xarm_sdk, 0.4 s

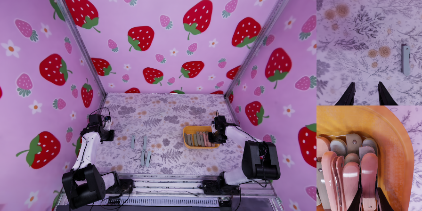R 275 -324 44, 18 -8 -98, -7 -100 7, 20. L 261 368 126, 36 -1 -93, -1 -100 1, 34. Camera -104 52 895, 63 1 -78, 1 -100 0
right.set_servo_cartesian([275.4, -324.4, 43.6, 175.8, -10.4, -3.2])
right.set_gripper_position(187)
left.set_servo_cartesian([261.0, 367.7, 126.1, 179.4, -21.1, -0.2])
left.set_gripper_position(311)

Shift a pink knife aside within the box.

right.set_servo_cartesian([274.9, -321.0, 80.8, 175.8, -10.0, -3.1])
right.set_gripper_position(0)
left.set_servo_cartesian([261.0, 367.6, 126.2, 179.4, -21.2, -0.3])
